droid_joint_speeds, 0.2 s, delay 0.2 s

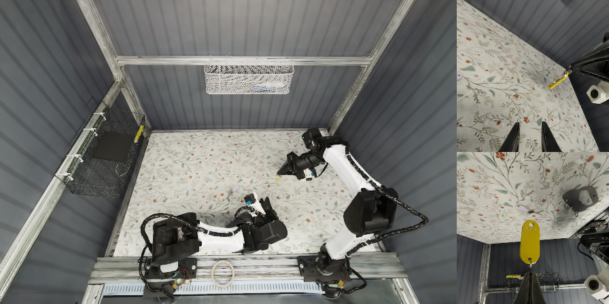R joints 7 99 89 -74 -43 105, 319 -148 199, 0 69 -72, -100 6 7, 2. L joints -80 101 54 14 -62 -68, 217 -75 152, 93 -24 -26, -4 -80 60, 23. Camera -104 78 900, 61 -1 -79, -2 -100 0

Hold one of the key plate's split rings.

[0.00, 0.00, 0.00, 0.00, 0.00, 0.00, 1.00, 0.07, -0.31, -0.24, -0.21, 0.34, 0.53, 0.75]
